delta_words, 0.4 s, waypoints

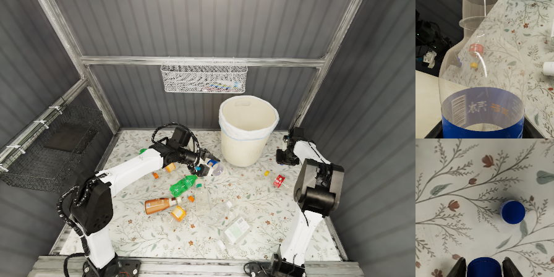R 384 746 519, 9 94 32, 98 -2 -19, 29. L 21 603 395, 88 47 -7, -41 67 -62, 57. Camera 809, -1 74 68, 100 1 0

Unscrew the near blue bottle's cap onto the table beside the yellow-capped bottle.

R left 2 down 43 tipnear 1 close 29 L right 0 tipaway 0 close 41
